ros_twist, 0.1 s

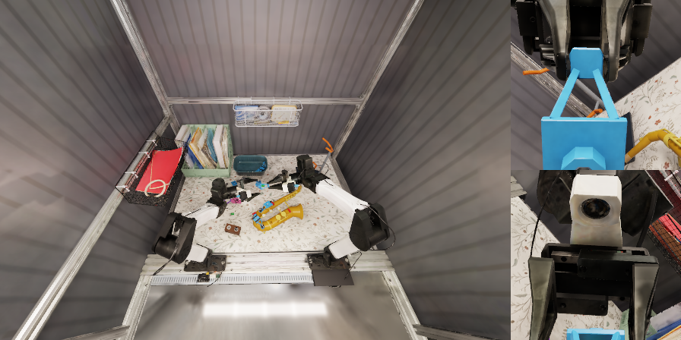R 275 -18 294, -18 97 -13, 65 22 73, 15. L 291 49 252, 22 -98 3, -68 -17 -71, 62. Camera -125 54 897, 63 0 -77, -1 -100 -1

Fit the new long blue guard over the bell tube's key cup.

right_twist: {linear: {x: 0.000, y: 0.000, z: 0.000}, angular: {x: 0.00, y: 0.00, z: 0.00}}
right_gripper: {position: 0.000}
left_twist: {linear: {x: 0.000, y: 0.000, z: 0.000}, angular: {x: 0.00, y: 0.00, z: 0.00}}
left_gripper: {position: 0.064}
